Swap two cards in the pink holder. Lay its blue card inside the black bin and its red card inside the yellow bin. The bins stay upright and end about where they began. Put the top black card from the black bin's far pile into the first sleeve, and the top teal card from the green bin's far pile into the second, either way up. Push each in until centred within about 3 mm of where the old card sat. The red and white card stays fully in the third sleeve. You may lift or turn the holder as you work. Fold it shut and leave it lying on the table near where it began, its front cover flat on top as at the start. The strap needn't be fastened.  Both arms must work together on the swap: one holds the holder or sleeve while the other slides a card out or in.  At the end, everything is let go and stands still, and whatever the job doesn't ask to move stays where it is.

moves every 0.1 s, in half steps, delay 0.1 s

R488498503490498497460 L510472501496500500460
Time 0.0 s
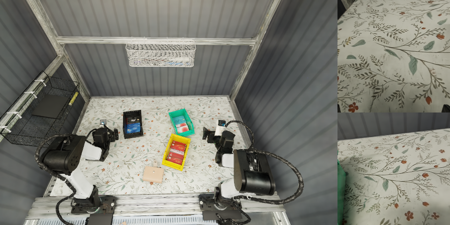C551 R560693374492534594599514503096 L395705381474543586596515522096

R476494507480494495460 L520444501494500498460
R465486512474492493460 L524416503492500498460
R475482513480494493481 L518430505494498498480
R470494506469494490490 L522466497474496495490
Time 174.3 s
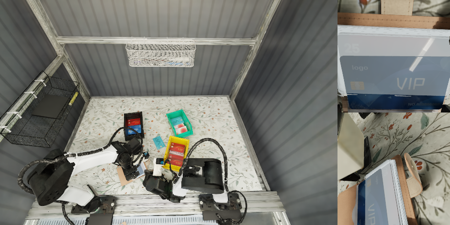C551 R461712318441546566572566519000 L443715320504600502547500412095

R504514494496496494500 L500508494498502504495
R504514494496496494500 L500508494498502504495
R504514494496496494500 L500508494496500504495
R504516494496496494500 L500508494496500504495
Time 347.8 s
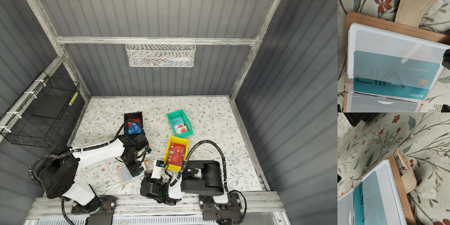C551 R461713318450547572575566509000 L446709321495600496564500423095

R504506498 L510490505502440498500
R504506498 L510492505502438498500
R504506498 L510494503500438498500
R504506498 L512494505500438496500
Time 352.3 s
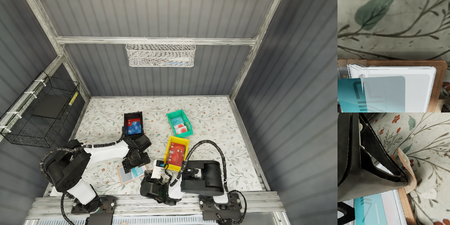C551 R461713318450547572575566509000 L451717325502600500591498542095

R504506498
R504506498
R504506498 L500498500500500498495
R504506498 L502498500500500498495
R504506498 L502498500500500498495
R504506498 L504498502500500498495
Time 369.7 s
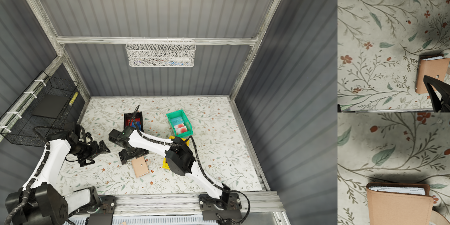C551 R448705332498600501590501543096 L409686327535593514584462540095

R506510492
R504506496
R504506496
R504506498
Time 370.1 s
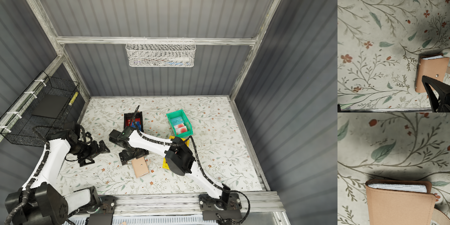C551 R449705331499600499590501543096 L409686327535593514584462540095

R504504498
hold
hold
hold
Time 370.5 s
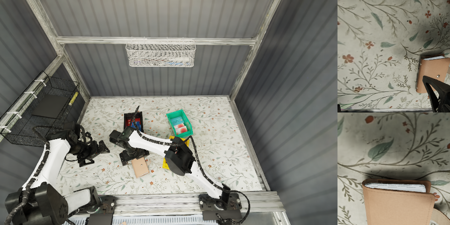C551 R449706331500600498590500543096 L408686327534593514584463540095

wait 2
R500516502
R502530502
R500538504
R491520510502502506500
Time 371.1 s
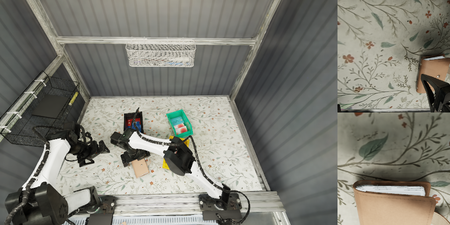C551 R451710330503600497590498543096 L408686327534593514584463540095

R485512513504502508500
R487512513504502508500
R491516510504502506500
R494518508
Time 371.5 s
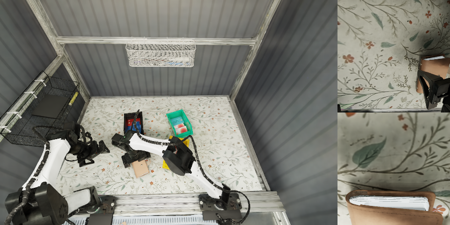C551 R451713330503600497591499543096 L408686327534593514584463540095

R489508509504502506500
R487506511504502506495
R487506511504502506495
R491510510502502504495
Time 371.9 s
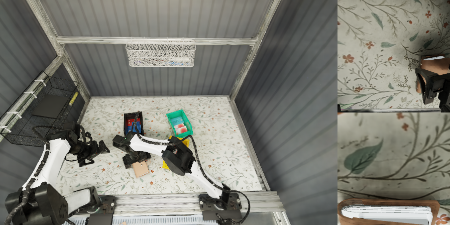C551 R451716330502600497591499542093 L408686327534593514584463540095

R494508508502502504495
R496506508502502504495
R496504508502502502495
R494500508502502504495
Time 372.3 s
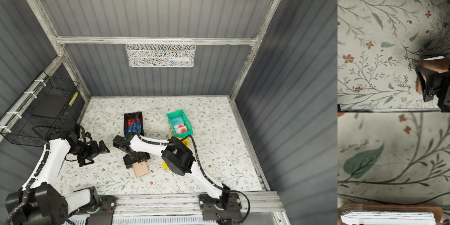C551 R451717330502600498591499542086 L408686327534593514584463540095

R491498510502502504495
R491498510502502504495
R494498508502502504495
R494498506502500502495
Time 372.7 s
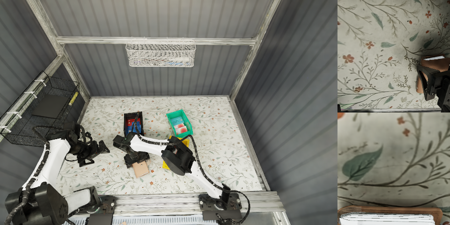C551 R451717330501600498591500542079 L408686327534593514584463540095

R494498504502500502495
R496498502500500500495
R496498502500500502495
R498498502500500502495
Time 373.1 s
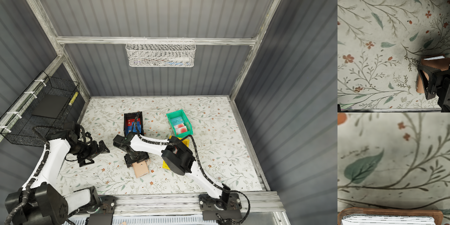C551 R450717331501600498591500542076 L408686327534593514584463540095

R498498500500500500509
hold
R500490498500496500500
R504482492500492500500
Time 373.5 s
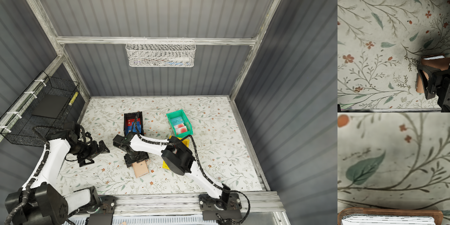C551 R450717331501600498591500542076 L408686327534593514584463540095

R509482484500478500500
R515482475500462500500
R522482465500450500500
R526482461500444500500
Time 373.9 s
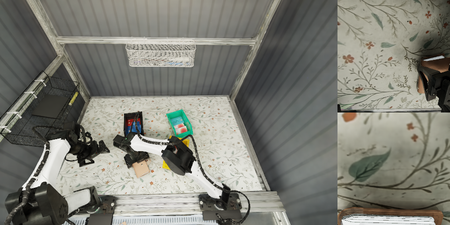C551 R451717330500600498587501549076 L408686327534593514584463540095

R526482457500440500500
R525482453500438500500
R525482453500436500500
R523482451500436500500
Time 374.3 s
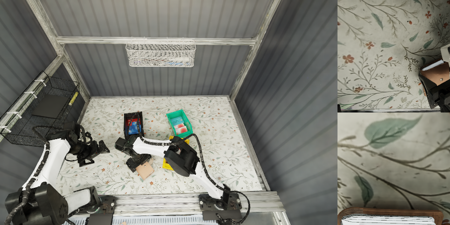C551 R454717326501600499572500570077 L408686327534593514584463540095

R523482451498436500500
R523480451498436500500
R523480453498436500500
R523480455500442500500
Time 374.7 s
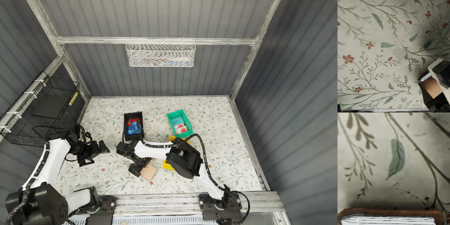C551 R457717321502600499550500587077 L408686327534593514584463540095

R518480461500452502500
R516482467500458502500
R514484469498464502500
R512486471498466502500
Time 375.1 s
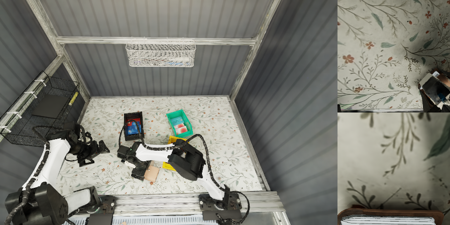C551 R460717318502600500530500595077 L408686327534593514584463540095

R512492471498472502500
R512496473498478502500
R511498475498484500500
R511496477496488500500
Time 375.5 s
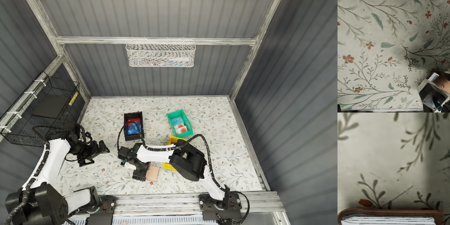C551 R460717317501600500521499598077 L408686327534593514584463540095

R511496477496490498500
R511496477496490498500
R511496477496490498500
R511496477496492498500
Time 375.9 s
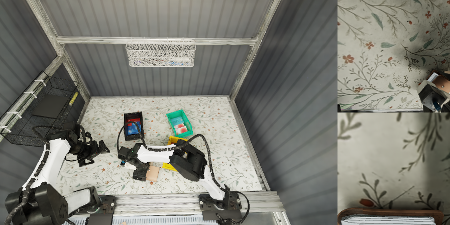C551 R460717317501600501520499598077 L408686327534593514584463540095

R511496479496494498500
R509496480496496498500
R507496486
R506496492
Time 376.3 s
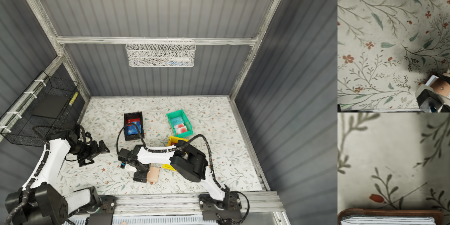C551 R461717315501600501516499599077 L408686327534593514584463540095

R504496496
R504496496
R504496498
hold
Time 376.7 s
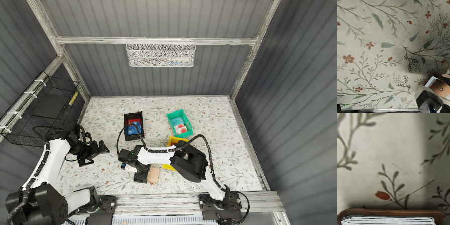C551 R461717314501600499516501599077 L408686327534593514584463540095

hold
R500498504
R498498506
R498498506
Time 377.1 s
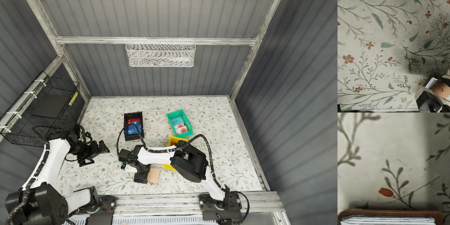C551 R462717313502600498516502599076 L408686327534593514584463540095

R498498506
R498498506
R496498506
R496498506
R496498506
R496498506
R496498506
R496498504
R496498504
R496498504
R496498504502500502514
R496498504502500502514
R496498504502500502509
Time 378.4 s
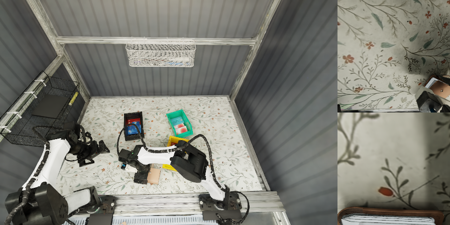C551 R462717313502600498516502599085 L408686327534593514584463540095

R496498502
R496500502
hold
hold
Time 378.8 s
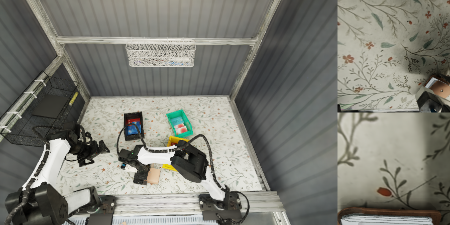C551 R462717313501600499516501599090 L408686327534593514584463540095

hold
R500480500
R500460500
R502438500
R502422500
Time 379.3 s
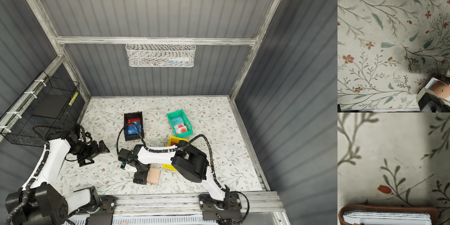C551 R461715313501600499516501599090 L408686327534593514584463540095

R522410499498500498506
R544408498498500496506
R566408498496500492500
R576406500496498492500
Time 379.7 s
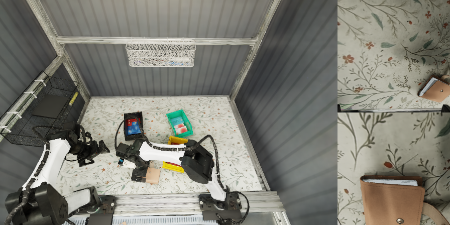C551 R462701313498600500516500599095 L408686327534593514584463540095

R582408503496498492500
R582410503496498492500
R560442499496498492500
R536470496496496492500
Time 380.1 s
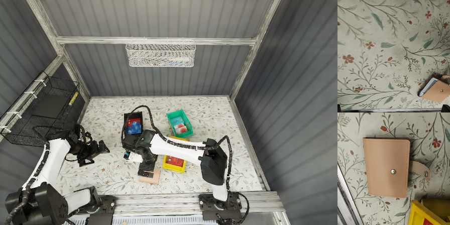C551 R473685314497600500517500598095 L408686327534593514584463540095

R518496497496496492500
R510506499496496492500
R506506500496498494500
R506506500496498494500
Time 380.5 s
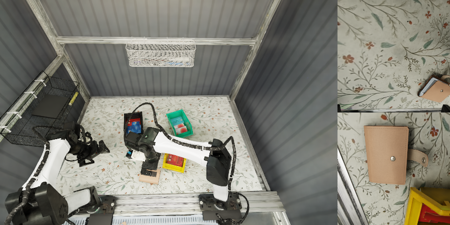C551 R476683314499600500517501599095 L408686327534593514584463540095

R504504500496498496500
R502506502
R500510500
R498510500
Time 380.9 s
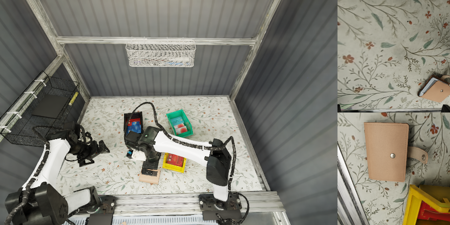C551 R476682314500600499516501599095 L408686327534593514584463540095

R498506500
hold
hold
hold
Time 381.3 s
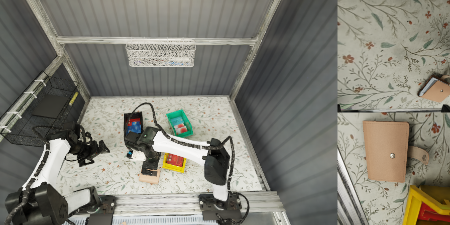C551 R476683314501600499515501599095 L408686327534593514584463540095

hold
hold
hold
hold
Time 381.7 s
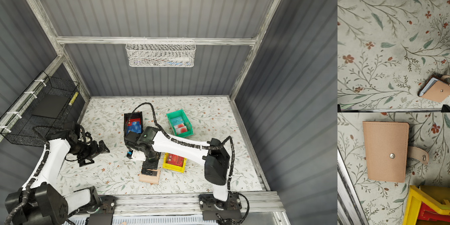C551 R476683314501600499516501599095 L408686327534593514584463540095

hold
hold
hold
hold
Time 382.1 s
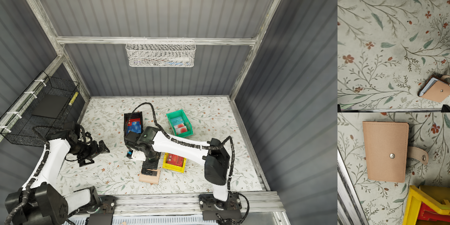C551 R476683314501600499516501599095 L408686327534593514584463540095

hold
hold
hold
hold
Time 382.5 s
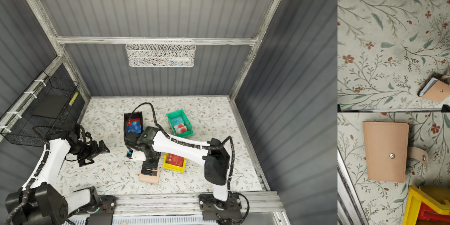C551 R476683314501600499516501599095 L408686327534593514584463540095

done
